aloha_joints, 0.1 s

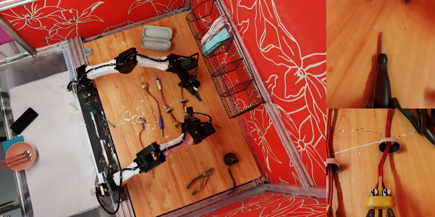R joints 10 136 108 -46 -46 -66, 479 -104 54, 7 73 -68, 99 -13 -3, 14. L joints -15 157 132 -29 41 40, 576 34 15, 27 -76 -60, -94 -34 2, 18. Camera 246 -350 1400, 9 24 -97, 94 -33 1
[-0.260, 2.744, 2.305, -0.501, 0.720, 0.698, 0.20, 0.172, 2.381, 1.880, -0.808, -0.797, -1.154, 0.15]

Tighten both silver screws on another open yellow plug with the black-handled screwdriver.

[-0.260, 2.744, 2.305, -0.502, 0.720, 0.698, 0.34, 0.172, 2.381, 1.880, -0.808, -0.797, -1.154, 0.08]
